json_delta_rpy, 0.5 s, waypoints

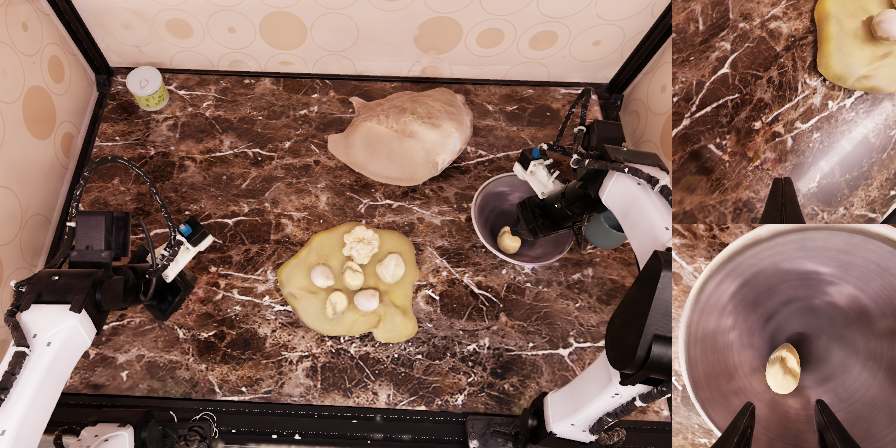R 349 -338 87, 13 20 -97, 29 -94 -15, 45. L 246 239 121, 35 -36 -86, -71 -70 1, 2. Camera -2 8 866, 42 -1 -91, -1 -100 0

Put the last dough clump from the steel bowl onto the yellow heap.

{"right": {"position": {"x": 0.9, "y": 6.6, "z": -11.5}, "rotation": {"roll": 2.5, "pitch": 1.1, "yaw": 0.7}}, "left": {"position": {"x": -0.3, "y": -1.2, "z": -0.1}, "rotation": {"roll": 0.4, "pitch": -0.2, "yaw": 0.0}, "grip": 0.01}}
